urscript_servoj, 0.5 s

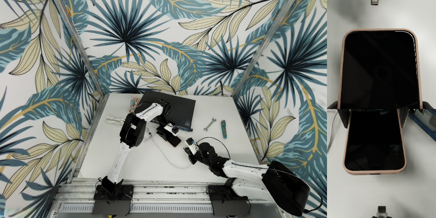R joints 42 68 12 21 -1 -2, 223 -101 60, 58 55 -60, 69 -72 0, 9. L joints -31 137 116 -78 33 105, 318 3 61, -42 -40 -82, -71 71 2, 74. Camera -110 59 875, 63 -2 -78, 0 -100 2
servoj([0.7276, 1.1908, 0.2010, 0.3599, -0.0188, -0.0387]) # right
rq_move(229) # right
servoj([-0.5435, 2.3974, 2.0203, -1.3559, 0.5766, 1.8409]) # left
rq_move(50) # left

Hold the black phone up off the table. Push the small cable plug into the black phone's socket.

servoj([0.7281, 1.1946, 0.2104, 0.3662, -0.0446, -0.0468]) # right
rq_move(255) # right
servoj([-0.5435, 2.3974, 2.0195, -1.3571, 0.5951, 1.8409]) # left
rq_move(163) # left
